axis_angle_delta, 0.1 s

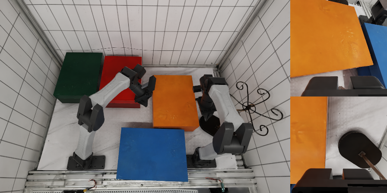R 195 -341 149, -14 -14 -98, 10 -99 13, 0. L 289 -19 128, -33 -63 -70, -94 16 30, 0. Camera -87 -1 959, 46 -2 -89, -1 -100 1

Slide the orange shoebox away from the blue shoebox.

right position: 0.0 0.1 -0.3; rotation: -0.27 0.46 -0.85 0.3
left position: 0.0 -0.1 0.2; rotation: -0.89 -0.03 0.46 0.4
